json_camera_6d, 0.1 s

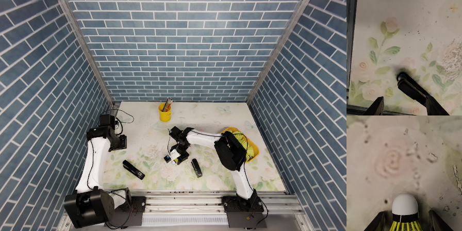R 18 279 895, -28 78 56, -63 -59 51, 52. L -289 164 767, -5 39 92, 99 -13 11, 52. Camera 883, 0 -64 -77
{"right": {"position": [0.018, 0.279, 0.895], "rotation": [-0.725, 0.208, -0.657, -0.628, -0.592, 0.505], "gripper": 0.052}, "left": {"position": [-0.289, 0.164, 0.767], "rotation": [-0.161, -0.913, 0.374, 0.986, -0.129, 0.109], "gripper": 0.052}}

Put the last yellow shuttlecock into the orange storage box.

{"right": {"position": [0.041, 0.233, 0.859], "rotation": [-0.785, 0.147, -0.602, -0.547, -0.620, 0.563], "gripper": 0.012}, "left": {"position": [-0.290, 0.164, 0.767], "rotation": [-0.159, -0.914, 0.374, 0.986, -0.127, 0.109], "gripper": 0.053}}
